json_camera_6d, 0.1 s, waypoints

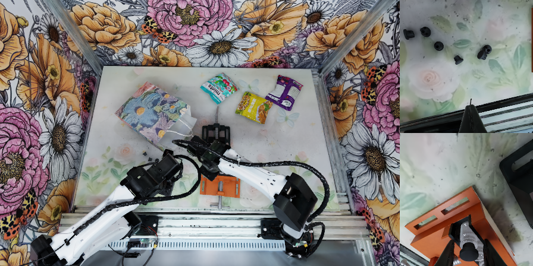R 49 150 851, 0 36 93, 61 -74 29, 32. L -135 182 775, 3 19 98, 96 28 -9, 0. Camera 912, 1 -35 -94
{"right": {"position": [0.049, 0.150, 0.851], "rotation": [-0.793, -0.568, 0.217, 0.609, -0.740, 0.287], "gripper": 0.032}, "left": {"position": [-0.135, 0.182, 0.775], "rotation": [0.287, -0.941, 0.177, 0.957, 0.276, -0.085], "gripper": 0.000}}

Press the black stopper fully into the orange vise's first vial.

{"right": {"position": [0.051, 0.143, 0.832], "rotation": [-0.791, -0.578, 0.201, 0.612, -0.738, 0.283], "gripper": 0.033}, "left": {"position": [-0.135, 0.182, 0.775], "rotation": [0.287, -0.941, 0.177, 0.957, 0.276, -0.088], "gripper": 0.000}}
